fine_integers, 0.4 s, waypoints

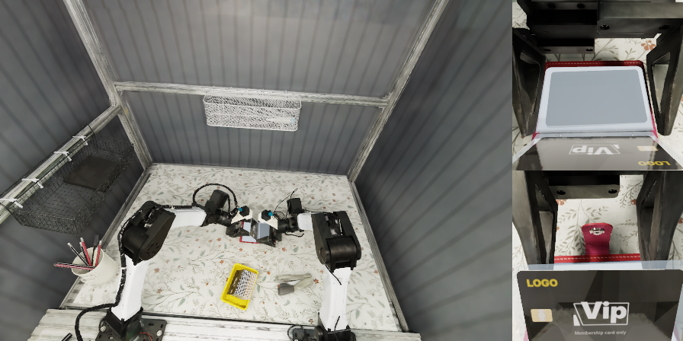R 370 -89 23, 3 88 -47, 100 -3 0, 95. L 370 -38 41, -2 -87 -49, -100 2 0, 60. Camera -78 -69 843, 70 1 -71, 5 -100 3
36975,-8895,2303,-15912,-15389,-9509,9487,37040,-3833,4087,15552,-15855,9120,6050

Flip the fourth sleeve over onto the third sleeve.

36962,-8897,2298,-15916,-15384,-9500,9559,36970,-3742,3801,15705,-15818,9075,6028
